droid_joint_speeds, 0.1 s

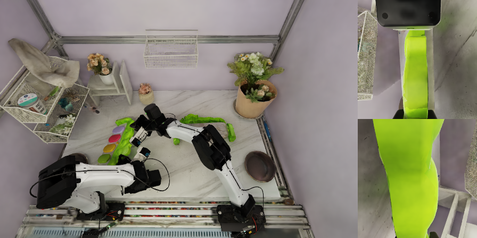R joints 46 132 100 0 -25 -106, 379 202 118, 23 85 -48, 12 47 87, 22. L joints -68 84 42 -71 -67 -44, 199 217 133, 78 51 -37, -12 -45 -88, 18. Camera -139 -46 894, 59 2 -81, 2 -100 -1

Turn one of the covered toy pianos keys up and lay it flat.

[-0.09, 0.82, 0.87, 0.22, -0.35, 0.04, 0.90, 0.37, 0.99, 0.35, 0.04, -0.03, -0.31, 0.93]
